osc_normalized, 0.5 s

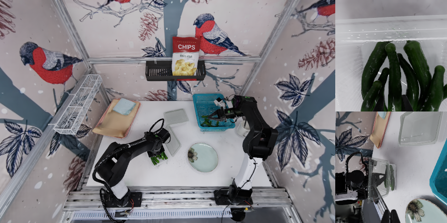R 398 -212 225, 10 89 -45, 22 -46 -86, 0. L 259 139 36, 19 11 -98, 40 -92 -2, 20. Camera -107 60 898, 64 -1 -77, -2 -100 0

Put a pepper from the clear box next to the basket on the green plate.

[0.000, 0.000, 0.000, 0.000, 0.000, 0.000, 1.00, -0.002, 0.000, -0.003, -0.002, -0.007, 0.003, 0.59]
